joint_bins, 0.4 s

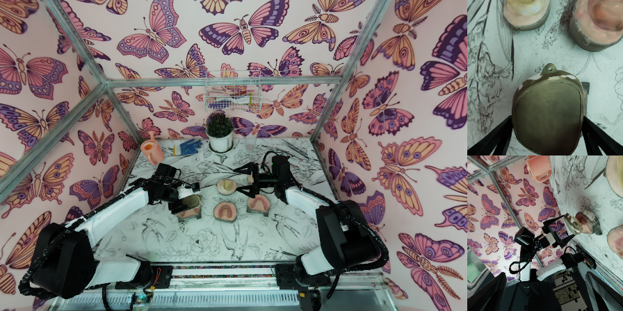R joints 15 91 45 22 -68 90, 313 -63 195, 11 98 -15, -40 -10 -91, 95. L joints -17 83 53 -41 14 56, 280 172 87, 23 -34 -91, -95 -28 -13, 83. Camera -49 -48 798, 64 0 -77, -1 -100 -1

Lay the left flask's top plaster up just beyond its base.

134 153 161 102 127 116 255 130 125 107 189 146 137 159
